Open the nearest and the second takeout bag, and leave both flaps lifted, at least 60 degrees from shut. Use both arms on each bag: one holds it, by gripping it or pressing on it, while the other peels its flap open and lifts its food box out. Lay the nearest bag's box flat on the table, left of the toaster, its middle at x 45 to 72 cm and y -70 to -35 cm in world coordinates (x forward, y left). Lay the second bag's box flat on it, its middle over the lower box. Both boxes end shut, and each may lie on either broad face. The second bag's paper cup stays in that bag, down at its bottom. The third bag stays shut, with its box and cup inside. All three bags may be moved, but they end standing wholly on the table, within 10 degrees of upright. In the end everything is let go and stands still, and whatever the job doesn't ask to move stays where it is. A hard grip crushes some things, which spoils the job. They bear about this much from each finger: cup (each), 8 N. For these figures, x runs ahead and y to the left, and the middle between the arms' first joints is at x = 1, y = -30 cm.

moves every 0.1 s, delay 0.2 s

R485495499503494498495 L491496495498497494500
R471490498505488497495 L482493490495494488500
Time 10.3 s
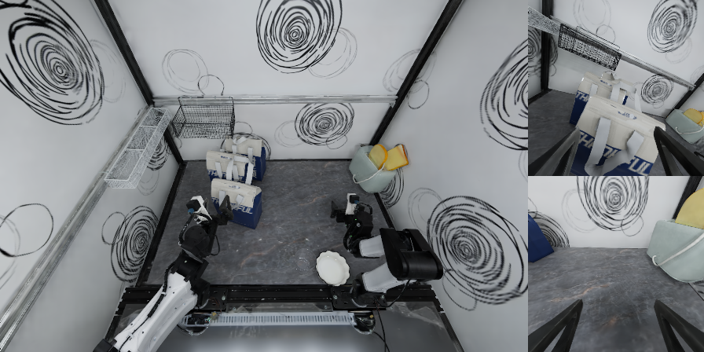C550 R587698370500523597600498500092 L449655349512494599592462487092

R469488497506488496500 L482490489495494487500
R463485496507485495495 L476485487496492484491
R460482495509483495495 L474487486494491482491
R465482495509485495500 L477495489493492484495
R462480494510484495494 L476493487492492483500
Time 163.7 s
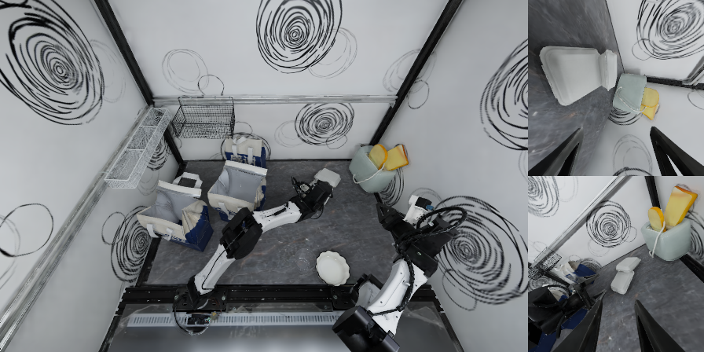C550 R601655339487526596583556497042 L563684377552545572528411536083

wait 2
L501498501
L501498501
R497501505498499495500 L494489491500501499500
R495502511496497491500 L488480480500503499500
R494503516494495487500 L482469471500504500500
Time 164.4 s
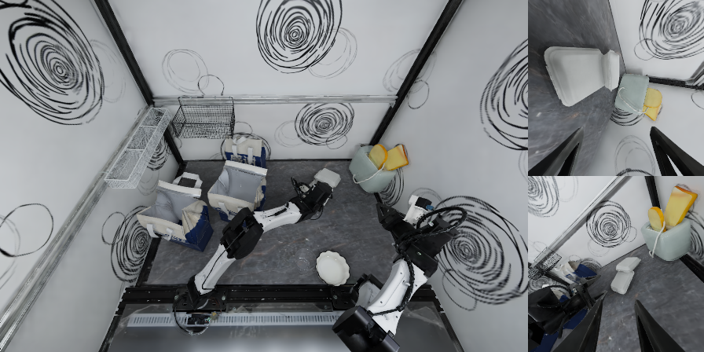C550 R601656339487526596583556496042 L563686377552547572529412537083

R498500513495497488500 L488454476502503496500
R500499513496498486500 L489440476503504494500
R499499513496498484500 L485443474502504495500
R496499516495496483500 L479453469500504498500
R499498512496497486500 L484463475500503499500
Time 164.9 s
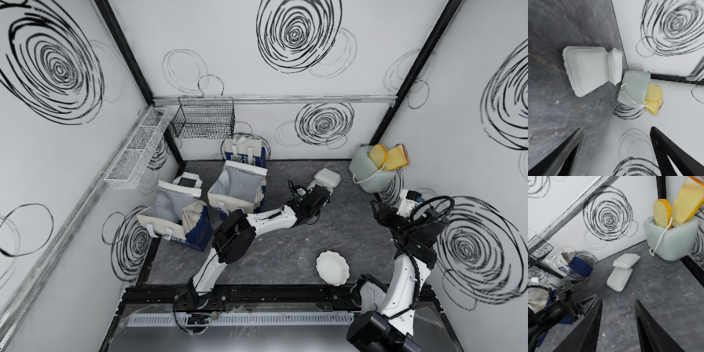C550 R599658344484534593588547498042 L558682369553548570531412537083

R500499512496498486500 L483464473500504499500
R500499513495497484500 L480465472499504500500
R496499516495495483500 L475464467498504501500
R499497512496497486500 L481465474499503500500
R499499511496497486500 L478465474500503499500
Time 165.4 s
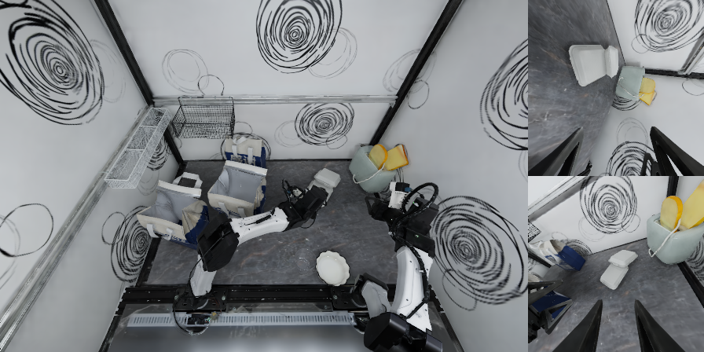C550 R596659350485543589594533501042 L552673359555549568533413536083

R498500512495497484500 L473470473499504500500
R496497516495495482500 L467472469498504501500
R496499518495495482500 L465467467499504500500
R498500517494495482500 L464465467499504499500
R498500517494495481500 L462469467499504500500
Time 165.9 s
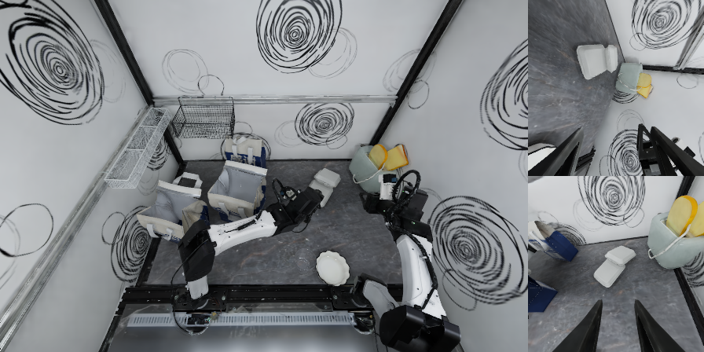C550 R594661356487552584598518505042 L544663350558549565534413535083

R500498512496497486500 L472480477499503501500
R500498511496497486500 L470484478498503502500
R499499512496496485500 L467487477498503502500
R496499516495494483500 L459486473498504502500
R497499512496495487500 L467483477499504501500
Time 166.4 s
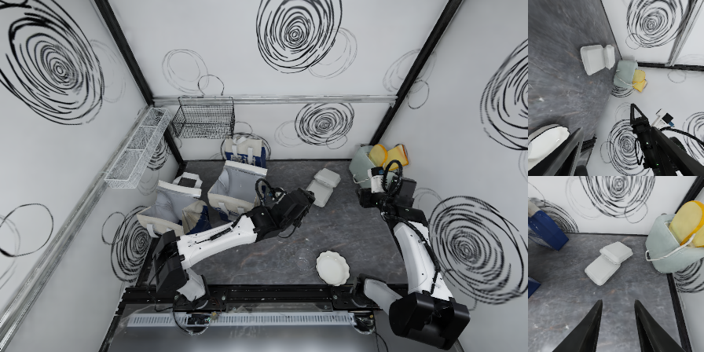C550 R593663362492560579600502509042 L533654342560549563534413535083

R498499512496496487500 L467480477499504500500
R498499513495496486500 L466485477499504501500
R495498517495494484500 L459488473499504503500
R497499512496496487500 L467489478499504502500
R498501511495496486505 L466487478500504502500
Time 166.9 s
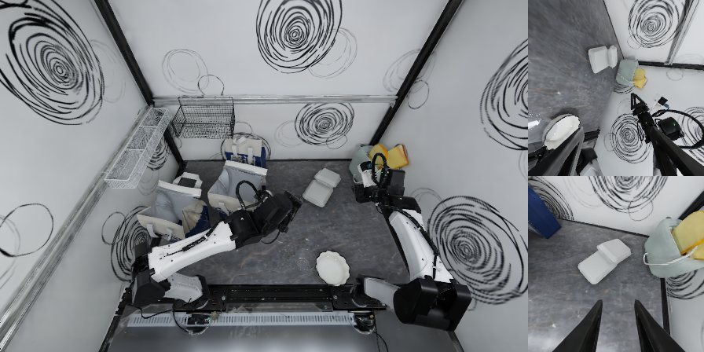C550 R591664368496566575598487516041 L521650334562550561535413535083

R496502513495496485505 L465489476499505503500
R493503518494494484500 L458491473499505504500
R495503513495495487500 L466491478499504503500
R494507516494495484500 L477496485500503503500
R490510520493494481500 L489502491499503504500
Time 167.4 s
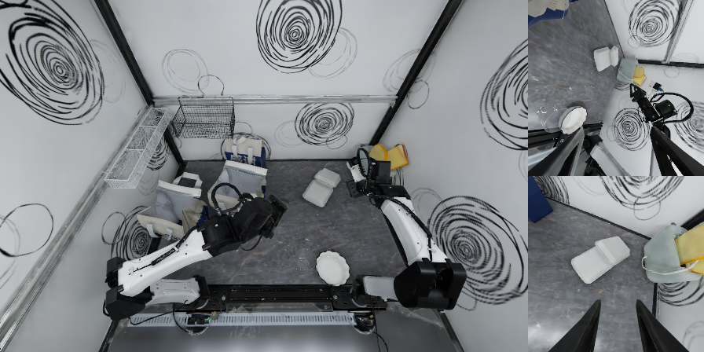C550 R588666374502572570594474524046 L508644327564549559535413535083

R483517527491492478500 L494505494499503504500
R482523529490492477500 L495503495500503503500
R490517520493495481500 L495501496500502503500
R491515519494495481500 L495500496
R489515521494495481500 L496499497
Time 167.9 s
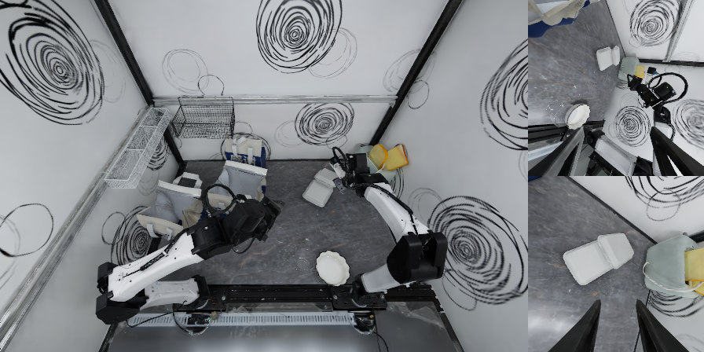C550 R581674383511578562584459536046 L505643325564551558537414535083

R488513522495495483500 L497496498
R485520522493494482505 L498494499
R486521522493494480505 L499495499
R487516521494495482500 L500496500
R486519521493494481500 L501496500
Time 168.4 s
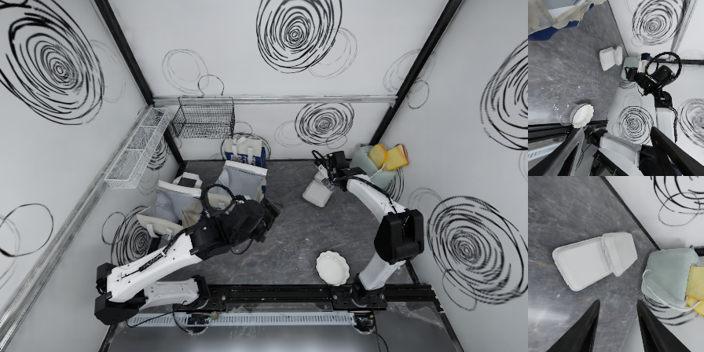C550 R575682391522579557571447546049 L504644324563553557540415534083

R488520520492494481500 L501497501
R490517518493495482500 L501497501
R496518514494496485500 L501497501
R503517510495497488500 L501497500
R506514510496498491500 L501497500
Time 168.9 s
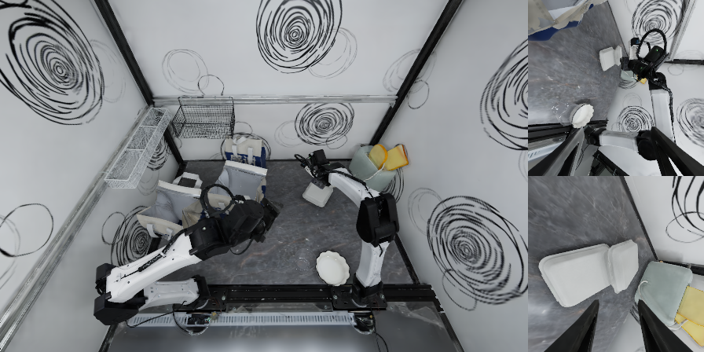C550 R568691400533578553557439555050 L504644324563553557540415534083

R505509509497498493500
R505507510498498494500
R505506509499499495500
R506507509499499496500
R507508509499499496500
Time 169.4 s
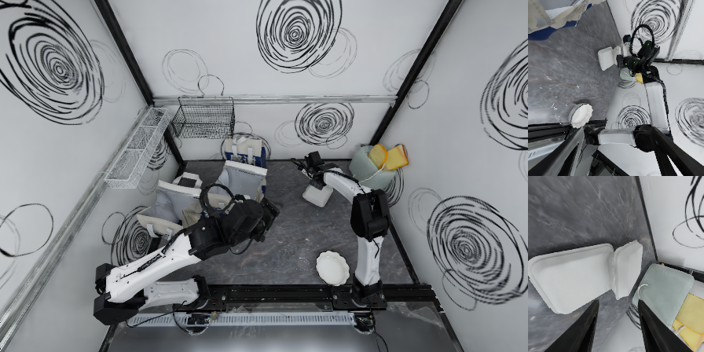C550 R568696403537578551550437560050 L504643324564552557539415534083

R508508509499499496500
R508508509499500496500
R507508508499500496500
R506506506499500496500
R505503505499500497500
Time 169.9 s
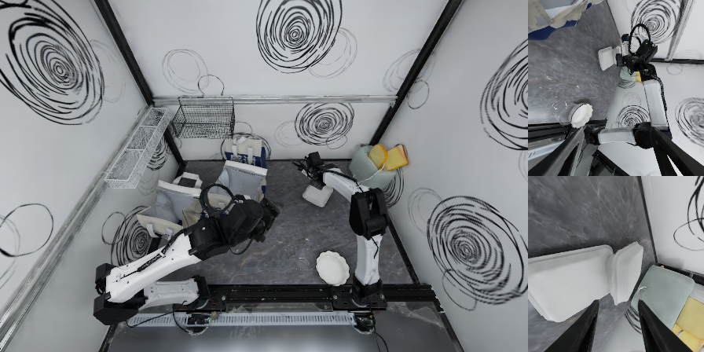C550 R569698405538577551548437561050 L504643324564552557539415534083

R505501504
R505501504
R505502504
R505502504
R504502502
R503502500
